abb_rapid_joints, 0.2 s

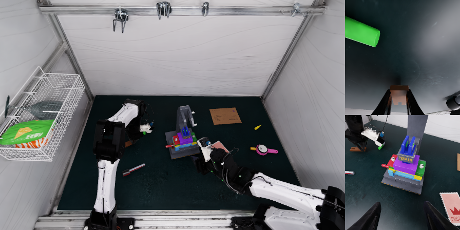R joints 48 66 30 3 15 10, 260 -74 138, 72 44 -53, 52 -86 -1, 65. L joints -11 132 108 -75 -11 48, 405 261 29, -13 22 -97, -86 -50 0, 25. Camera -121 56 877, 64 -1 -77, -1 -100 1
T_ROB_R: MoveAbsJ [48.3,66.2,30.2,2.9,14.5,9.6], vmax, fine, tool0;
T_ROB_R: g_MoveTo 64.8;
T_ROB_L: MoveAbsJ [-11.3,132.3,107.9,-74.8,-11.2,48.0], vmax, fine, tool0;
T_ROB_L: g_MoveTo 24.8;

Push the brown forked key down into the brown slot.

T_ROB_R: g_MoveTo 64.7;
T_ROB_L: MoveAbsJ [-11.4,131.1,108.3,-75.6,-11.2,47.9], vmax, fine, tool0;
T_ROB_L: g_MoveTo 12.0;
